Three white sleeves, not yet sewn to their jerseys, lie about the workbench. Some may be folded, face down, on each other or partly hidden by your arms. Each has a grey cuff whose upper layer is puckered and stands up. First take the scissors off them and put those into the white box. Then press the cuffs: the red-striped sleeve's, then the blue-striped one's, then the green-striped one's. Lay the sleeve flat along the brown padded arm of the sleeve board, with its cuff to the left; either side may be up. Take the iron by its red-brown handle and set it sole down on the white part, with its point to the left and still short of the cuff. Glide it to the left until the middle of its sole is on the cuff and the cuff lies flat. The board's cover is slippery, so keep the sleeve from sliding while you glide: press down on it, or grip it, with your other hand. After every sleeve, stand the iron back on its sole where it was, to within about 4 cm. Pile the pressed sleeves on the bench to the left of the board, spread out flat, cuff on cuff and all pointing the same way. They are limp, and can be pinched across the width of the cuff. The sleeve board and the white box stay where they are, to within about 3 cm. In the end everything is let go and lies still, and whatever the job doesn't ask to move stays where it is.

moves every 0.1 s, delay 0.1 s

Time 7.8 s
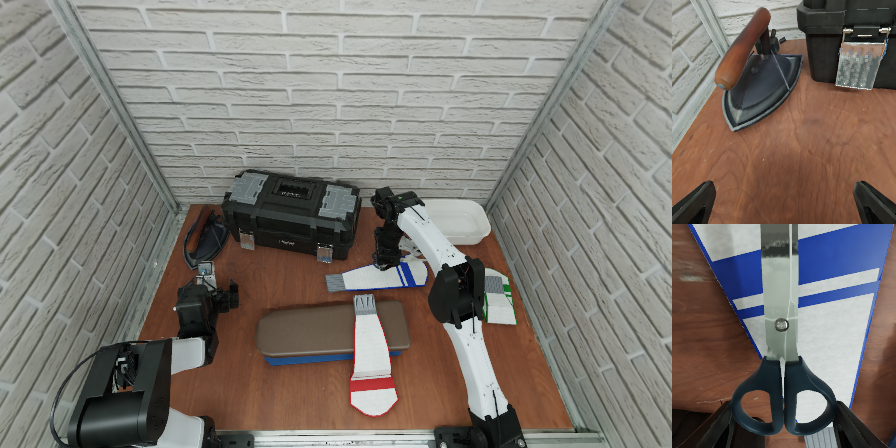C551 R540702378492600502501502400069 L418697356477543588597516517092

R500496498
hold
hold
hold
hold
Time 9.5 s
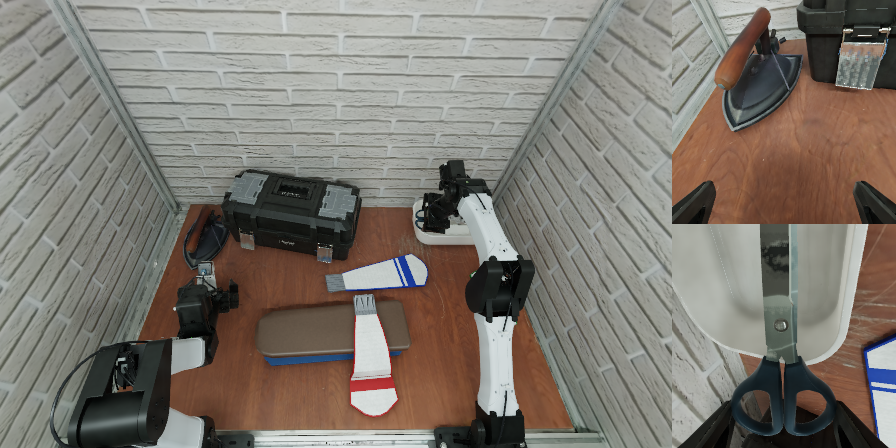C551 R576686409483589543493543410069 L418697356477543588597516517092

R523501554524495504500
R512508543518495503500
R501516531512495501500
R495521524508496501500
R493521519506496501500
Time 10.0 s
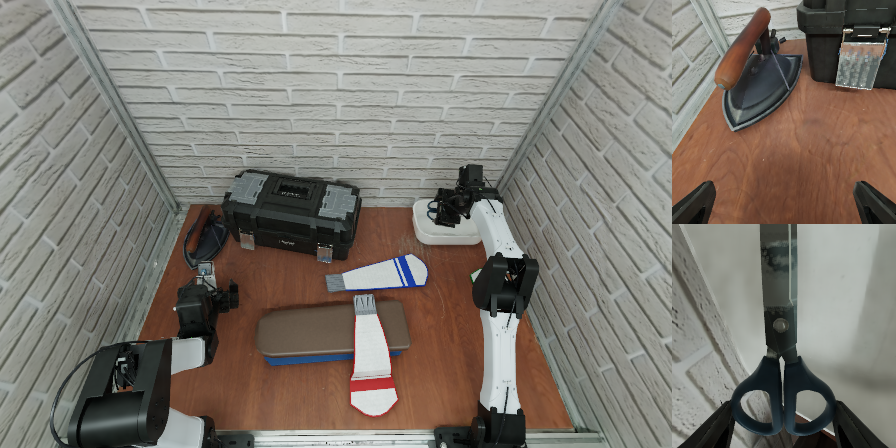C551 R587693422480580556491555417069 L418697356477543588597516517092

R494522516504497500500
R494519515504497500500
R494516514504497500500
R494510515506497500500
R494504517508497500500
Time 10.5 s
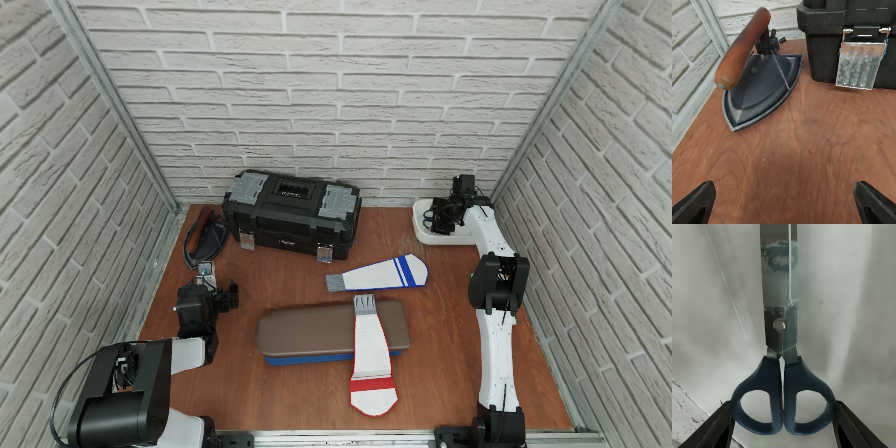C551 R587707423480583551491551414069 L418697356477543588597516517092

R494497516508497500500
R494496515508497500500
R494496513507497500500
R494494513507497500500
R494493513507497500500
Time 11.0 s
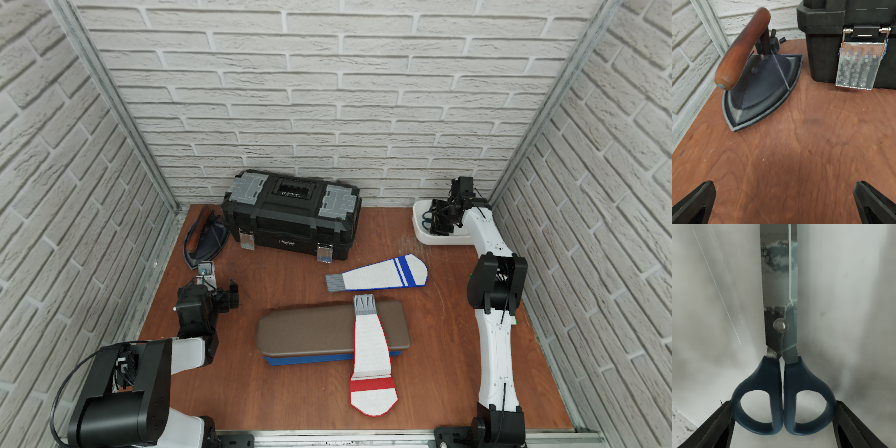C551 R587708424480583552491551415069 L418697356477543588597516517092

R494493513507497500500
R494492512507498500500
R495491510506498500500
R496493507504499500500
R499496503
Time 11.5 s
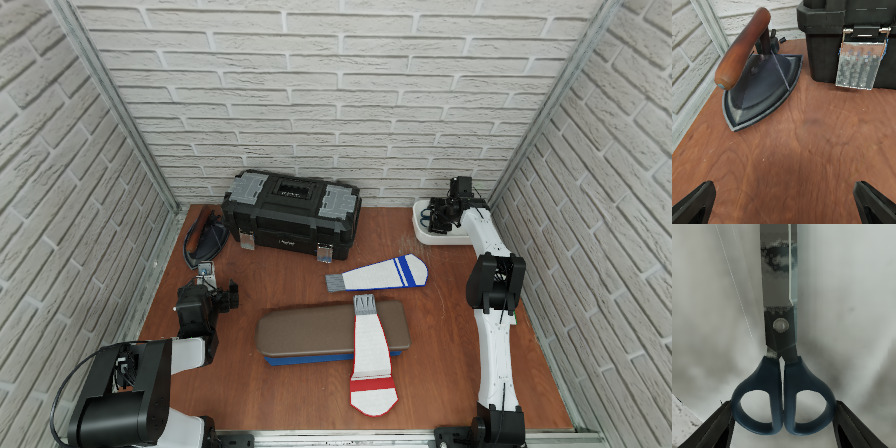C551 R585707427478580556493556417069 L418697356477543588597516517092

R501497501
R502499500
hold
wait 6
R501500499500500500514
R501500499500500500513
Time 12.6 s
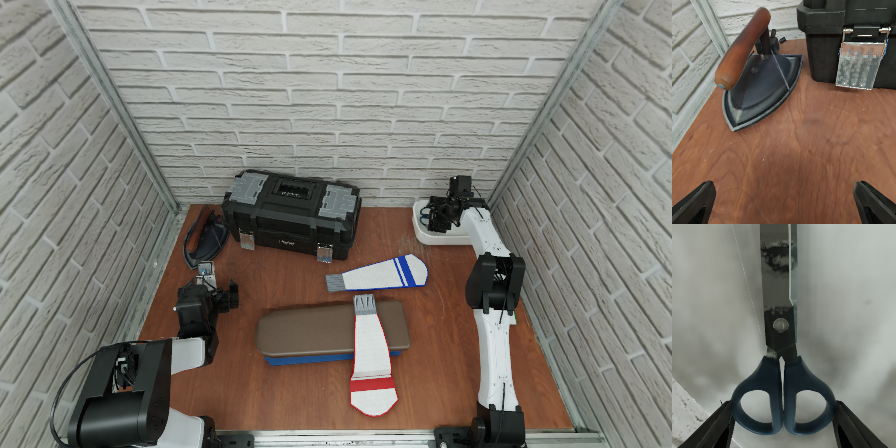C551 R585706427478579557493557418071 L418697356477543588597516517092

R500500499500500500509
hold
hold
R500501498
R500489498
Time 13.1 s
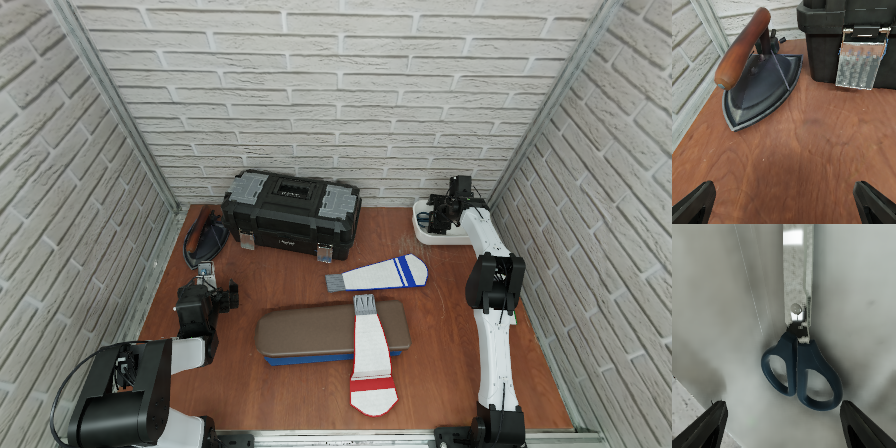C551 R585706427478579557493557418082 L418697356477543588597516517092

R500477498502500500500
R500462497504500500500
R500452496506500500500
R497442492506497499500
R493437489506495498500
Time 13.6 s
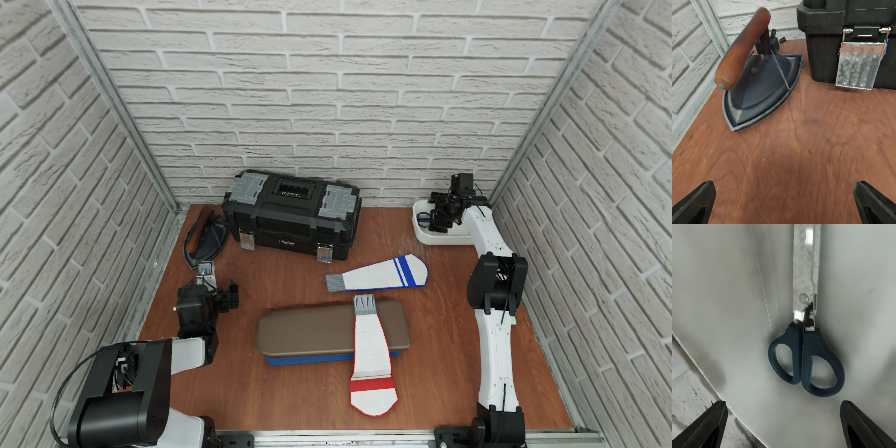C551 R585699427478578559494559420082 L418697356477543588597516517092

R484446478502488494500
R477454468499482490500
R468464458495476487500
R461472451492473485500
R460485446488472484500
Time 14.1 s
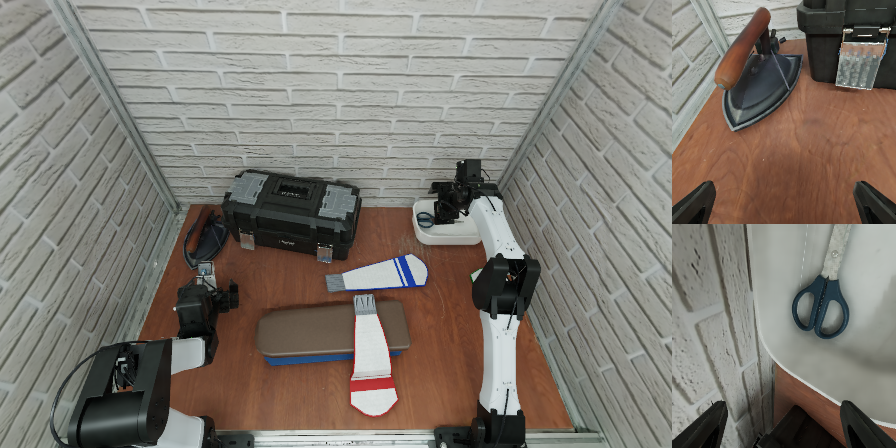C551 R578683418475580555516560421082 L418697356477543588597516517092

R463495442485473483500
R467500440486474481500
R469499439488474480500
R469494438493473480500
R469490442498472480500
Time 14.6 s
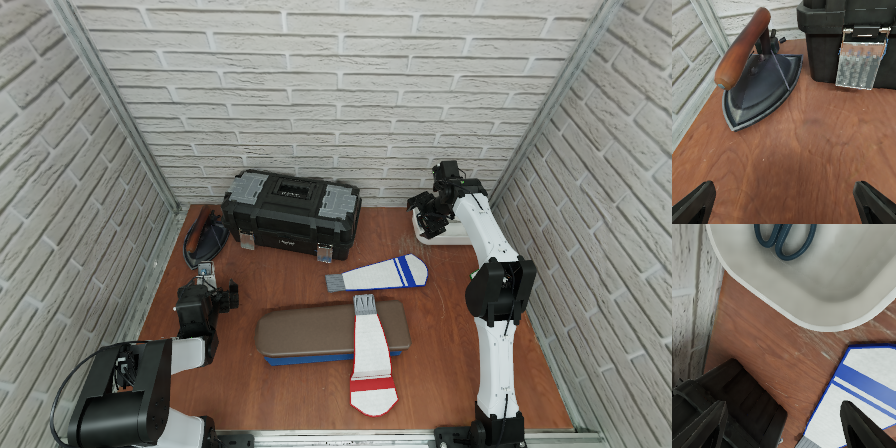C551 R564684399476591534550542424082 L418697356477543588597516517092

R469490443501472480500
R469490449505473481500
R468491452507473481500
R468492454509473482500
R468491455510474482500
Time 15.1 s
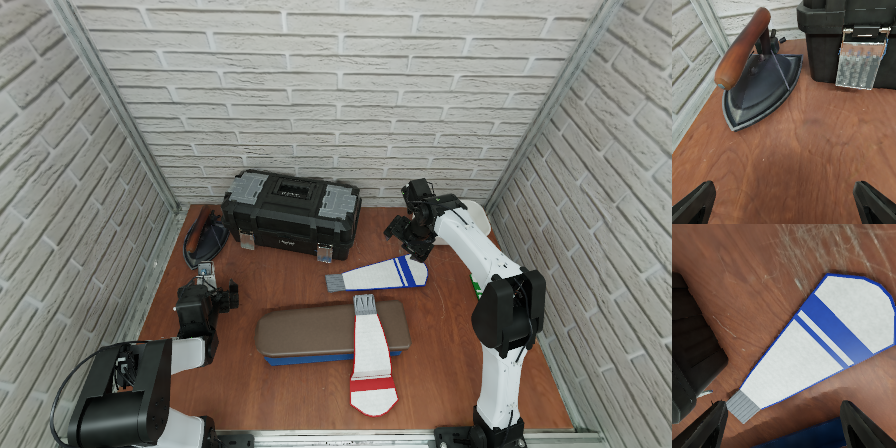C551 R548684372486596525584525452082 L418697356477543588597516517092

R468491454511474482500
R468491454513475483500
R468492453514475484500
R469492455516477485500
R469492457517478486500
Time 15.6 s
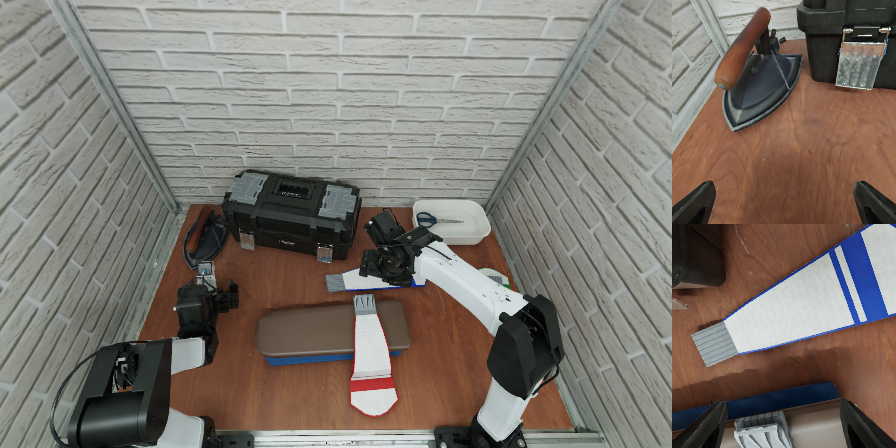C551 R534684352493595531598512486082 L418697356477543588597516517092

R475492467515483489500
R481491475514487492500
R493491491510494495500
R501492499508498496500
R504492504505501498500
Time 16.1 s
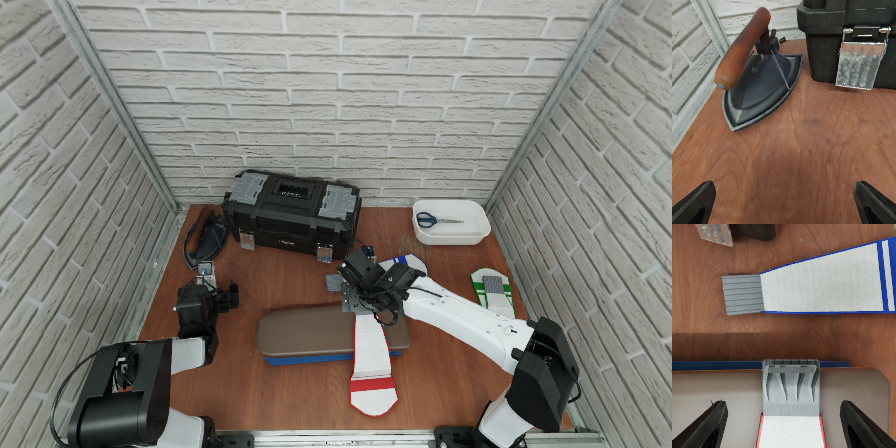C551 R524683339493591542599502511082 L418697356477543588597516517092

R505494502504501498500
R504494501503501499500
R504495500503501499500
R503495500
R502497500
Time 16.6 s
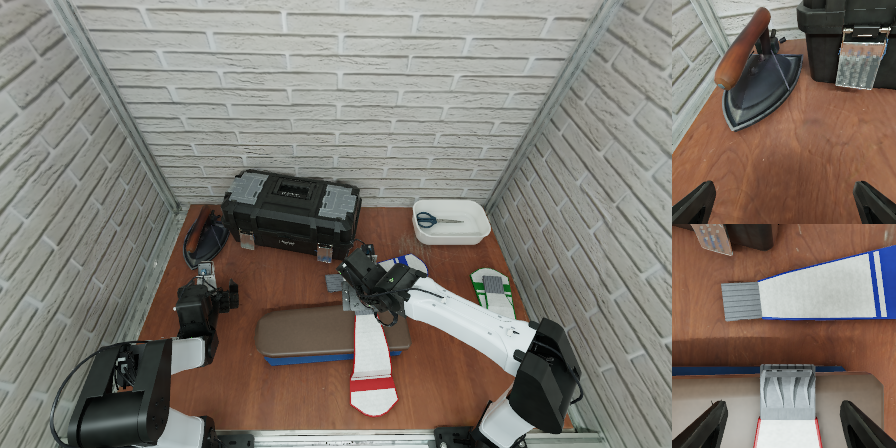C551 R525682340495589545599501510082 L418697356477543588597516517092

hold
hold
hold
R500511498
R501522498
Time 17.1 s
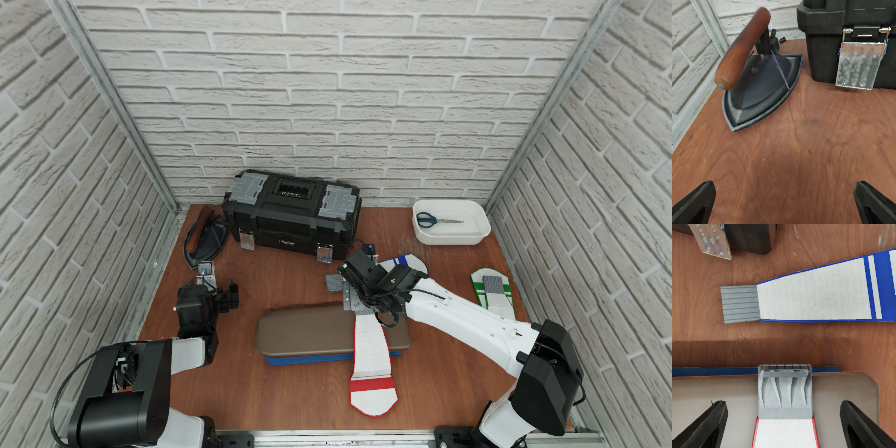C551 R525682340495589546599500510082 L418697356477543588597516517092

R501529497
R499529499500500501500
R496523503
R494520504
R494516505
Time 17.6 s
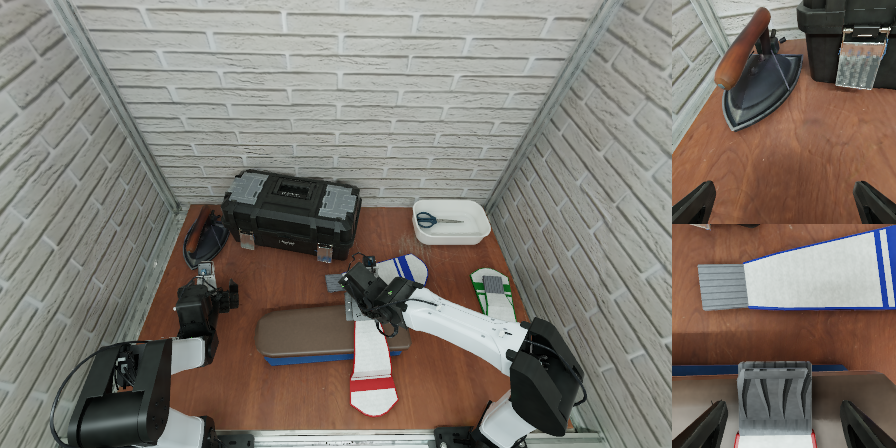C551 R527693338496589545599499510082 L418697356477543588597516517092

R495515504
R496512503499500500495
R497511502499500499495
R498510501498500499493
R499511501498500499493
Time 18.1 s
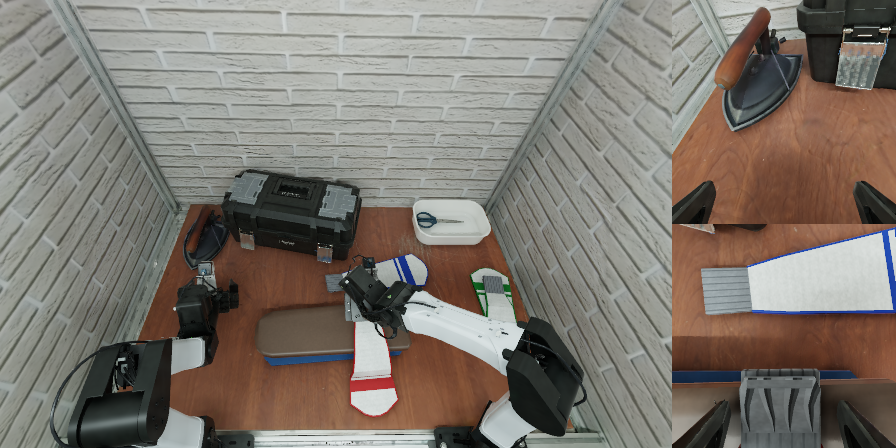C551 R526694339494588547599501510076 L418697356477543588597516517092

R499511501498500498493
R499511500498500498493
R500509500498500498493
R500505500499500500493
R500503500499500500493
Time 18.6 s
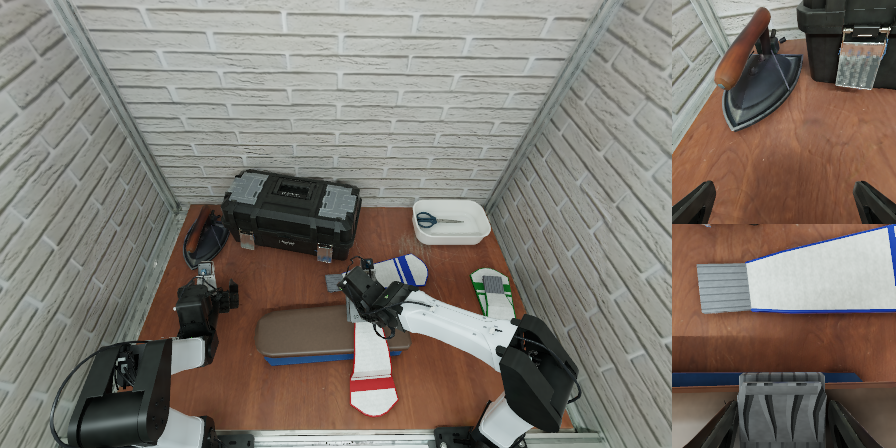C551 R526696339495589546599500510064 L418697356477543588597516517092

R500503500499500500493
R500502499499500500493
R500502499499500500493
R500502499499500500493
R500502499499500500495
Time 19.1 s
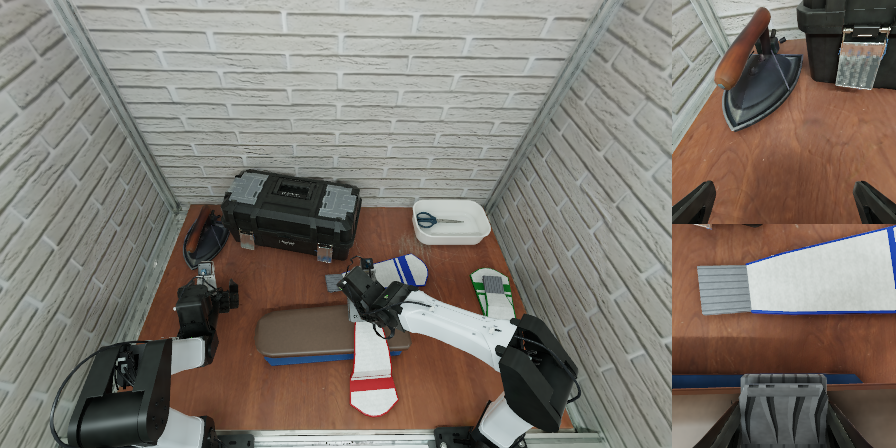C551 R526696339495588546599500510056 L418697356477543588597516517092

R500502499499500500506
R500495499
R501488499
R501481499
R501475499
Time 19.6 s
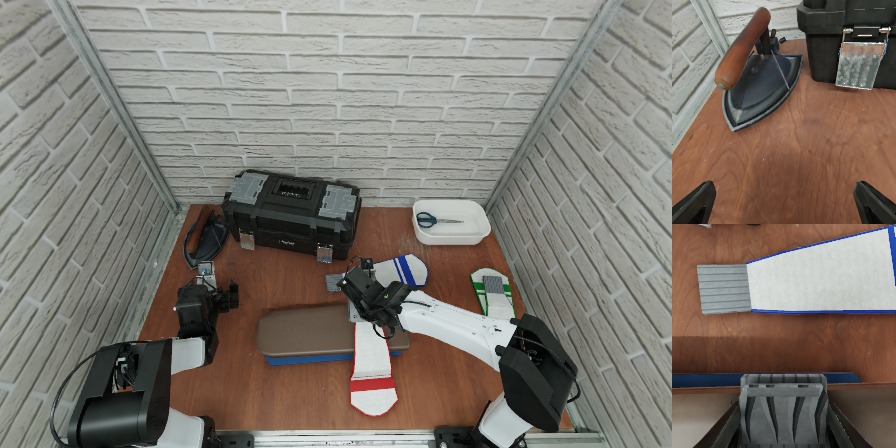C551 R526695339495589545599500511056 L418697356477543588597516517092

R500476501
R501481501
R501485501
R501486501
R500486502
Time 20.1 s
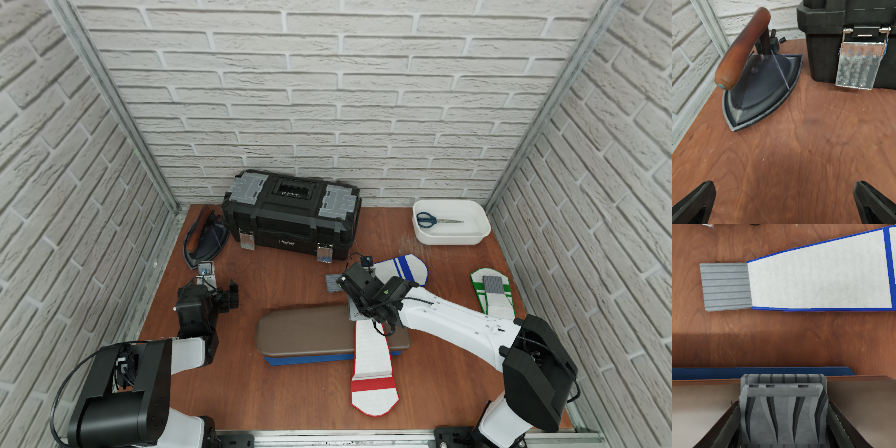C551 R526693338496590544599499511056 L418697356477543588597516517092

R500485502
R499486502
R500487502
R500489502
R499492503
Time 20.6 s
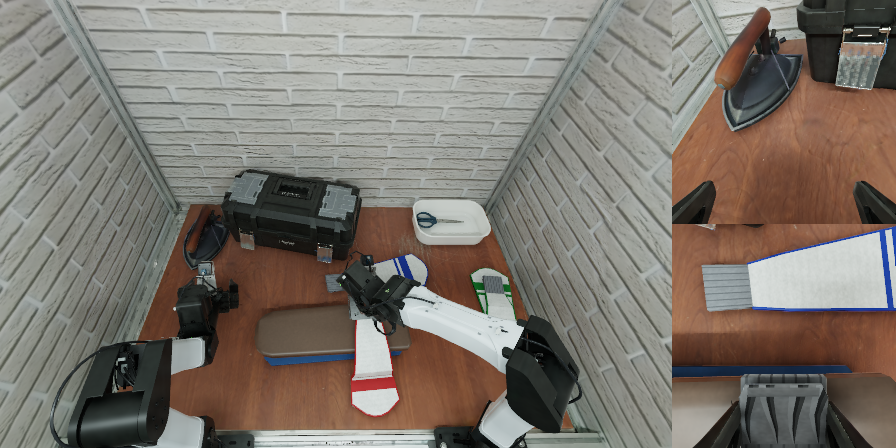C551 R526691338496590544599499511056 L418697356477543588597516517092

R499496503
R499499502
hold
hold
hold
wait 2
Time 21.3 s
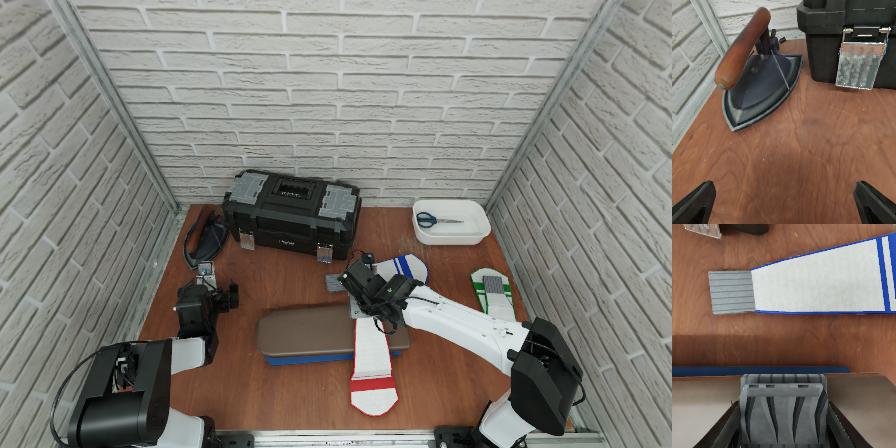C551 R526689339495589545599500511056 L418697356477543588597516517092

hold
hold
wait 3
R500488499
R500475499
R502452495503496500500
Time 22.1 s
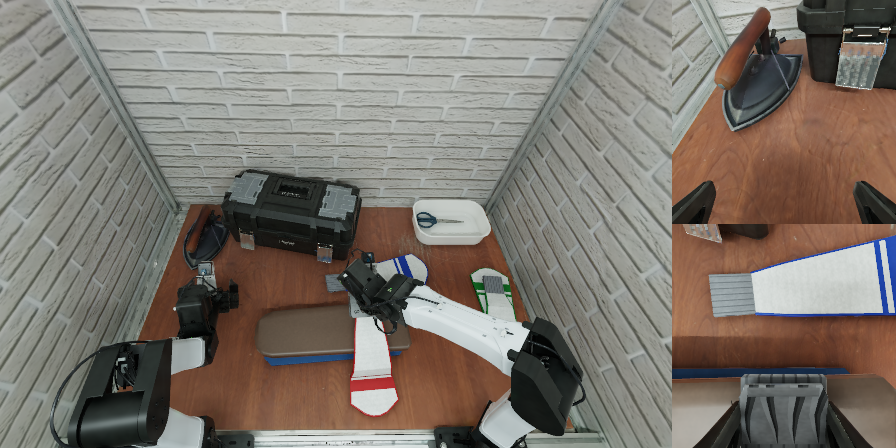C551 R525687339495589546599500510056 L418697356477543588597516517092

R504437489506493500500
R508426483508490499500
R509421480509488498500
R510423480509487497500
R512427480509487496500
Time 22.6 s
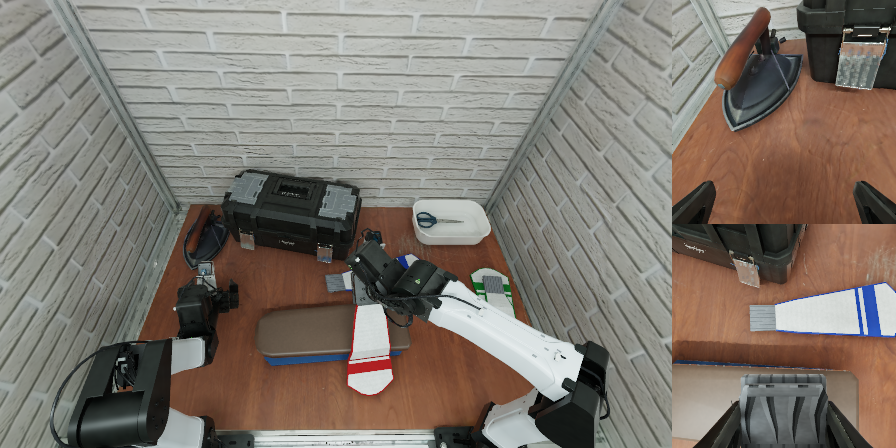C551 R524656337484581556598506519056 L418697356477543588597516517092

R512429479509487495500
R512430479509486495500
R518436481510482496500
R526443483510478496500
R537464488509473496500 L495491508496502499500
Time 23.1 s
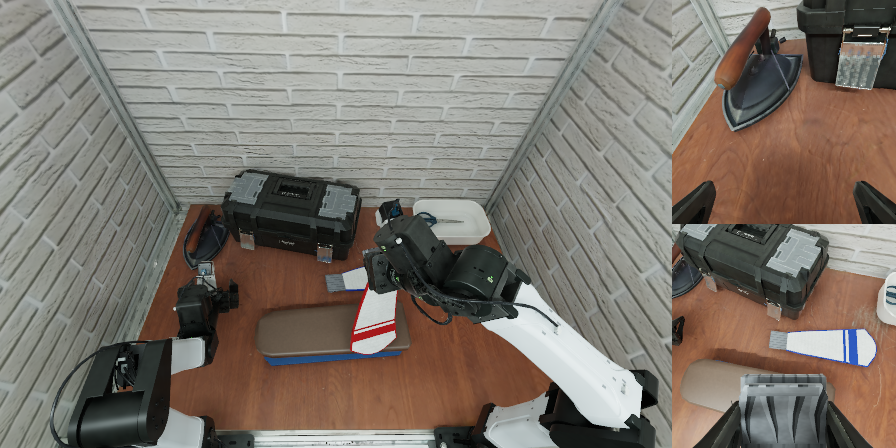C551 R527628333473571565594505534056 L418697356477543588597516517092

R540477492509468498500 L490482515492504499500
R539493494508463499500 L482463530485507498500
R529501495508458501500 L478451538479511496500
R520503497508453503500 L475460541471513494494
R515503497508450506500 L476480536463515491494
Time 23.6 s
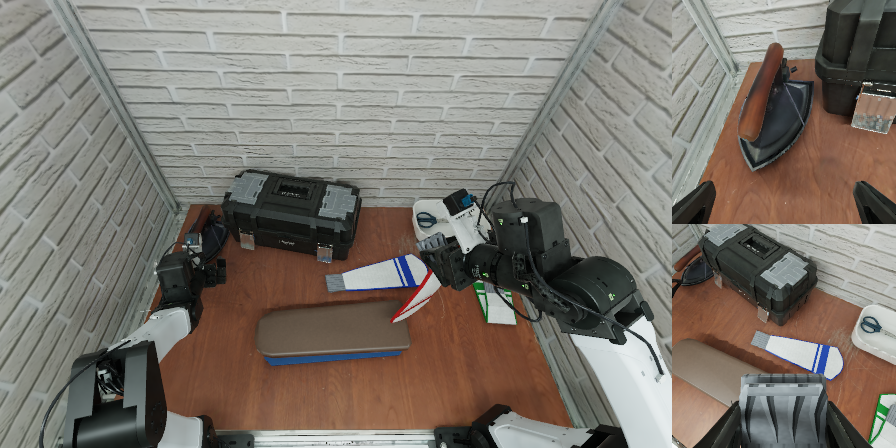C551 R554619334457564563582499557056 L408675373481548585598517513090

R507508493508447508500 L478520532455515488482
R500517487505446508500 L479541528453515486485
R483531482503446508500 L486545516459513486484
R471541477503448508500 L491538507466510487491
R452546473501453505500 L502526490475508489495
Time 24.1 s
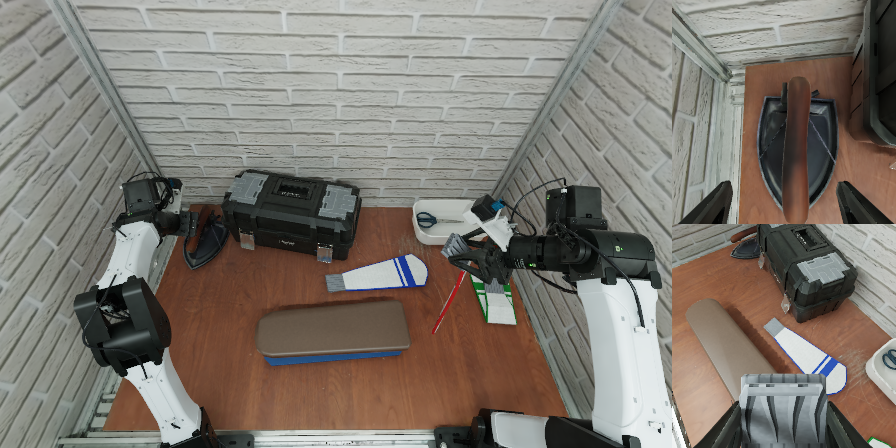C551 R562627336433562539550499587056 L394677394495577564599510496067

R440548475499458502500 L508515484483506492500
R429543479499464498500 L511512479488504494500
R429542485499470496500 L508508485493503495500
R432544492499479493500 L505504492496502497500
R433547496499486491500 L504502494497502497500
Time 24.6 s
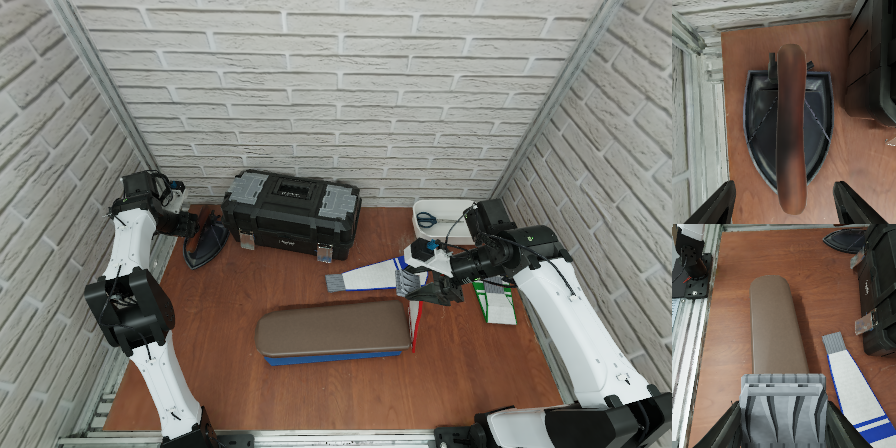C551 R538645327426567501500498600056 L395681392502586551600503491065

R433549499498494489500 L502501496
R434550501498499488500
R433550503499502487500
R433550503499504487500 L499503501
R433550503499504488500 L500504501
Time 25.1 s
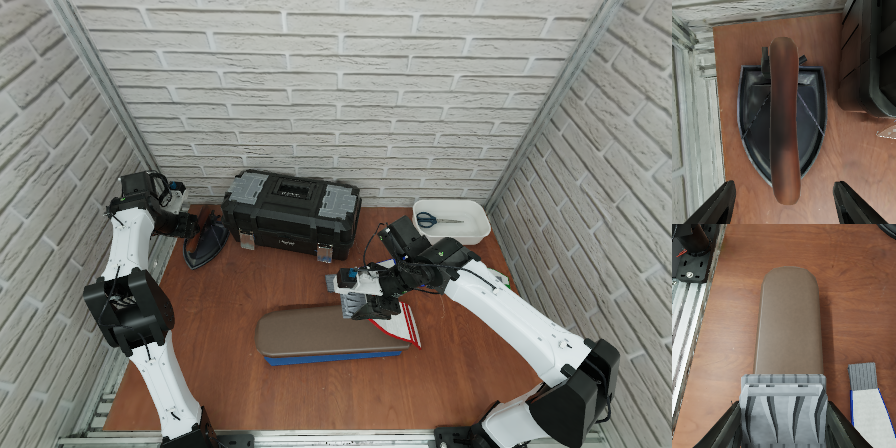C551 R508665323440580493486499599056 L396681391505587549599500489065

R433544503500504489500 L500502501
R438536503500504492500
R444531501500503495500
R450529499499503496500
R452530497498502497500
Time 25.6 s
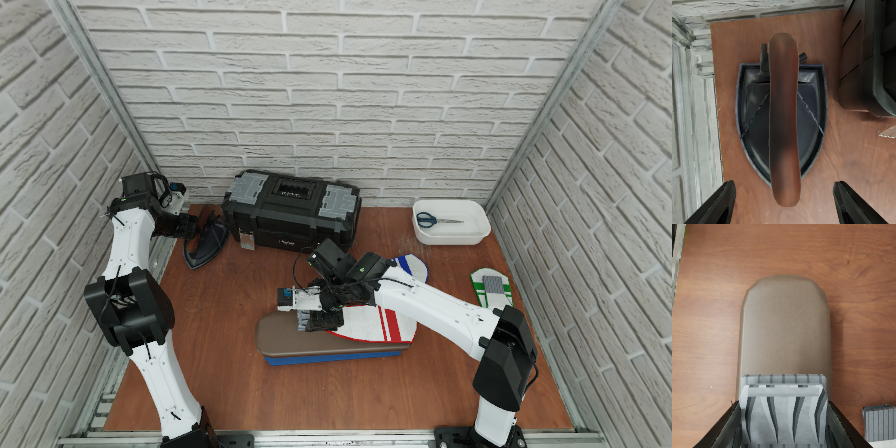C551 R487678323451587496488498599056 L396682391505587549599500489065

R458529495497501498500
R465528494497501498500
R477526494497501499500
R482525495497500500500
R485525495497499500500
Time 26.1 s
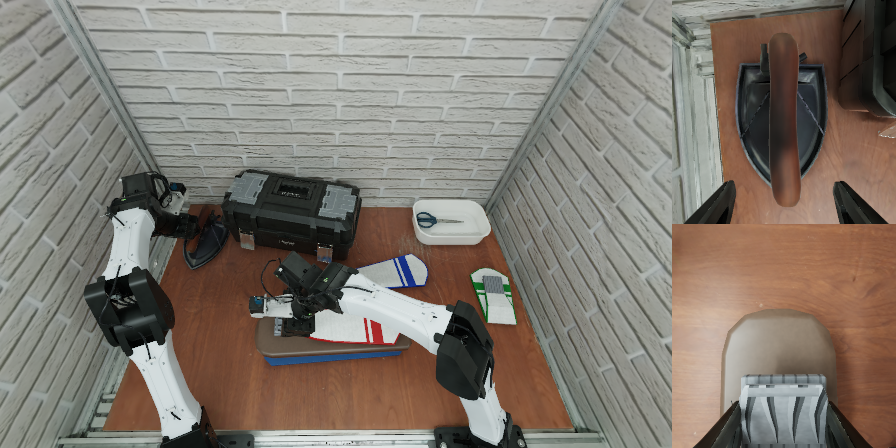C551 R474687323453588498490497599056 L396682391505587549599500489065

R486529494496499500500
R489526493496498499500
R492520492496498499500
R495515491496498499500
R496513491496498500500
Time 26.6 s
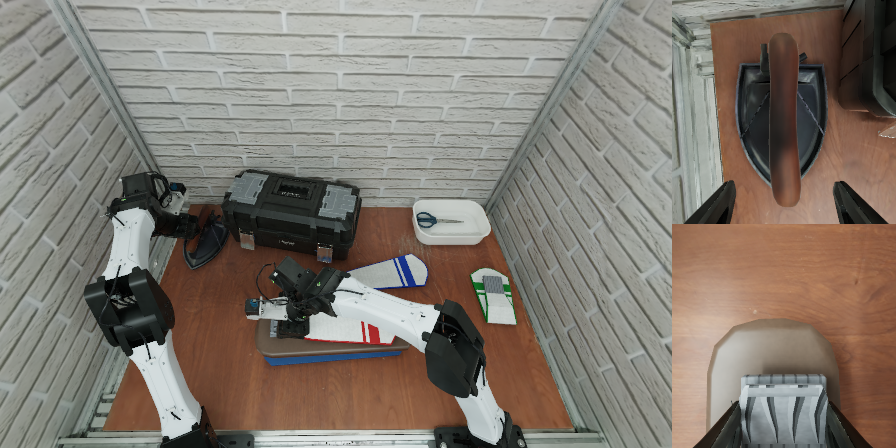C551 R471691324453588499491497600056 L396682391505587549599500489065

R496513491496498499500
R497513491496498499500
R498513491496498499500
R499510492496498499500
R500506494497499500500
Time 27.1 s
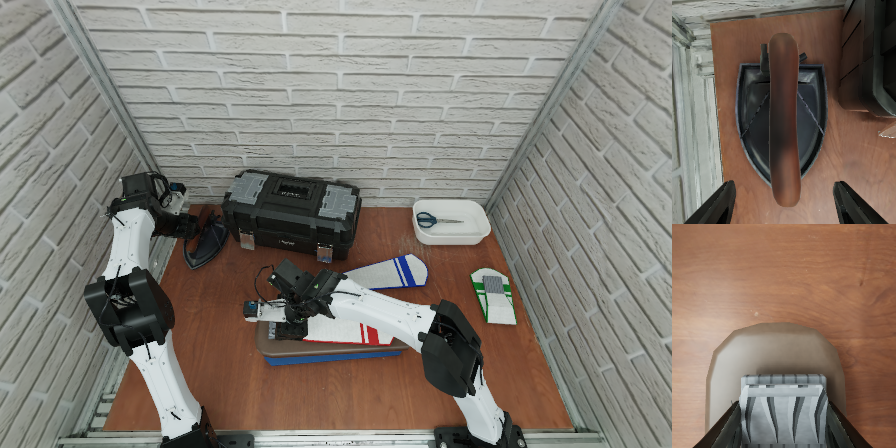C551 R470693323453588498491498600056 L396682391505587549599500489065

R501504495
R501503497
R501500498
hold
hold
